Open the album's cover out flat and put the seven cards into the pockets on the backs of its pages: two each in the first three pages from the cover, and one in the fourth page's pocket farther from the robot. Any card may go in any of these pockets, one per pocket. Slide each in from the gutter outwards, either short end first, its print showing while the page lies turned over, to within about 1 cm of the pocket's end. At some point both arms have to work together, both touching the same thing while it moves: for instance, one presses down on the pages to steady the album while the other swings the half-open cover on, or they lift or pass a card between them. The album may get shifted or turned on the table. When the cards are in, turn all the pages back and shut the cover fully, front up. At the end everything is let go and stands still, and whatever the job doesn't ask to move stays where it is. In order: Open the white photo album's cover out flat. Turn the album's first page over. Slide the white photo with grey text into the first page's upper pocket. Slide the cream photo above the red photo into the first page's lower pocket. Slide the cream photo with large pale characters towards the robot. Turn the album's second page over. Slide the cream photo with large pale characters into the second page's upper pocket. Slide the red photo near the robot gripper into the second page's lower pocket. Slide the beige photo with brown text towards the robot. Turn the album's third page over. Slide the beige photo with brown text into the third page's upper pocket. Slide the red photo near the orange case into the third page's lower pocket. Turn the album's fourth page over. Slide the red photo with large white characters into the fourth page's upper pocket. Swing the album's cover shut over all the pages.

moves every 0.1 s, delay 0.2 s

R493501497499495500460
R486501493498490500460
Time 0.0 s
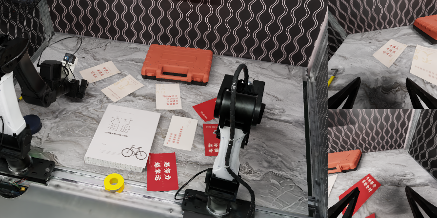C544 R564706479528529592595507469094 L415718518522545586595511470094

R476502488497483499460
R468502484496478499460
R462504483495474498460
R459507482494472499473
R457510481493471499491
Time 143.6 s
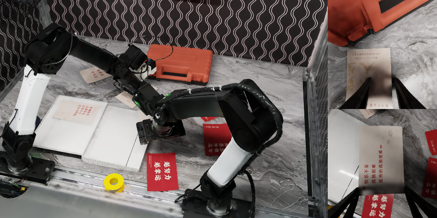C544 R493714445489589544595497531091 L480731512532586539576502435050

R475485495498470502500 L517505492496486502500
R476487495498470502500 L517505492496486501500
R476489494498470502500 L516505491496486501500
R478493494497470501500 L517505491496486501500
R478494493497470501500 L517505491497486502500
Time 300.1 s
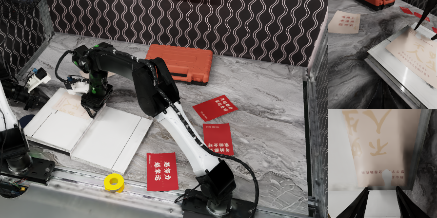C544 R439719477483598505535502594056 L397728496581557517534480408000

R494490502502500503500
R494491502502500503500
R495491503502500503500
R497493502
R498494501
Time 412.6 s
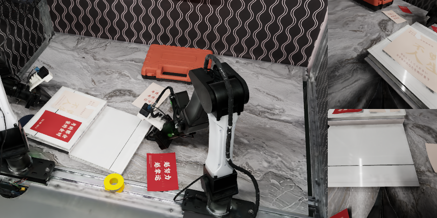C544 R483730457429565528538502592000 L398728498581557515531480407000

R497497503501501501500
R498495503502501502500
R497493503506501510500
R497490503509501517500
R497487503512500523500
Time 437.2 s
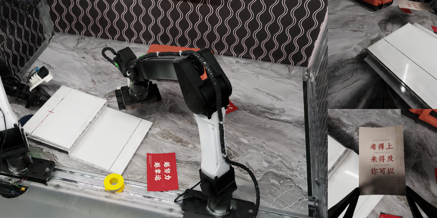C544 R475709475487592537594499535092 L398728498581557515531480407000

R487479487503468507500
R488480486502468506500
R488482485502468506500
R489484483502468505500
R490485482502468505500
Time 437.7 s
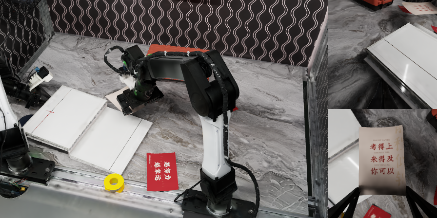C544 R475708469475593527577502564092 L398728498581557515531480407000

R491487481501468505500
R491489482501469506500
R491488486502476506500
R491491490502482506500
R491493493502487506500
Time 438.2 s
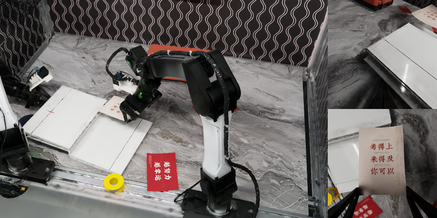C544 R475709464468594514552505585092 L398728498581557515531480407000

R492495495502490506500
R492497496502491506500
R492498497502492506500
R490497499503493506500
R490495501503494507500
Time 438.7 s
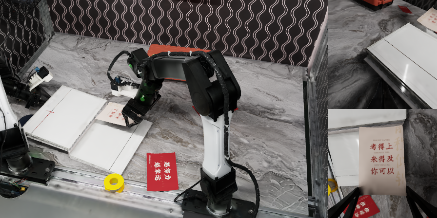C544 R475711461467594510543506590092 L398728498581557515531480407000

R490493502503496507500
R490492502503496507500
R490492502502497506500
R490492502502497506500
R490491502502497506500
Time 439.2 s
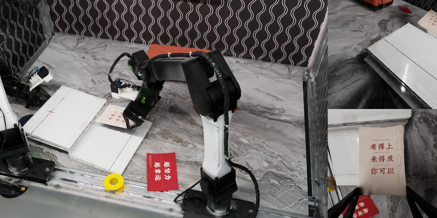C544 R475712461466594509541505591092 L398728498581557515531480407000

R491492502502498505500
R494493502502498504500
R496494501502499503500
R498495501
R499496501
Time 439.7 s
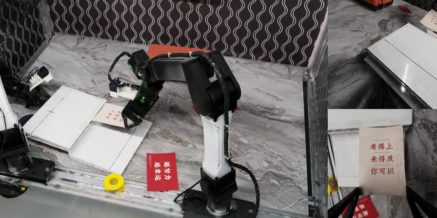C544 R473711461462592509538507592092 L398728498581557515531480407000

R500496500
R501497500
R501497499
hold
hold
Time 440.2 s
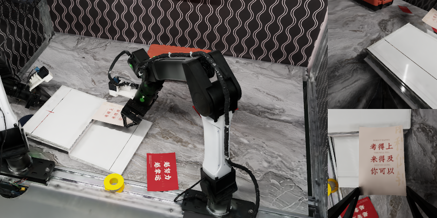C544 R472710461461591510538506592092 L398728498581557515531480407000

R501502499
R501502499
R501502499
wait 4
R498503503
R495504506
R495504506
R493505508
R492506511501501500500
R491505512
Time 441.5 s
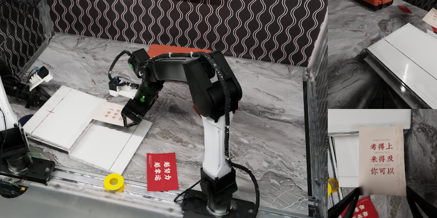C544 R472710461461592510538506592092 L398728498581557515531480407000

R490505512
R489504513
R488505513502501501500
R490504511
R492503508
